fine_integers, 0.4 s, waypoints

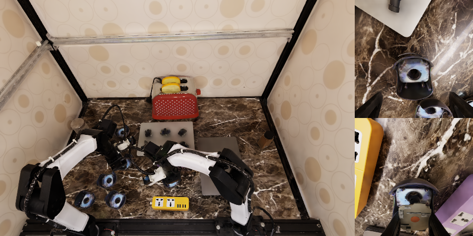R 202 -28 62, 2 1 -100, 94 34 2, 36. L 293 212 80, 7 -15 -99, -86 -50 1, 92. Camera -110 -72 903, 61 0 -79, -4 -100 -3
20158,-2793,6208,17987,25677,277,3637,29337,21183,8042,26369,-15170,2113,9222

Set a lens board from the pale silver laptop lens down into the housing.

20080,-3087,5490,18010,25654,243,2576,29343,21183,8046,26373,-15136,2084,9249
